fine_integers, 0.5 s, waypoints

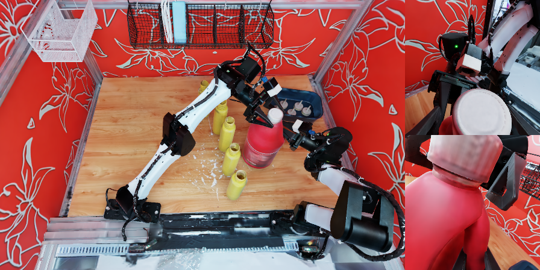R 295 -208 213, 56 83 -2, 77 -51 38, 15. L 276 -169 280, -59 -79 -14, -80 59 7, 75. Camera -165 44 871, 51 3 -86, 8 -100 1
29453,-20799,21280,-15416,-12629,-18724,1486,27572,-16895,28018,8425,-15376,6282,7496

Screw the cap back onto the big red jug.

28562,-21803,20676,-15341,-12455,-18265,3729,32007,-11417,31000,8840,-15171,8292,7560
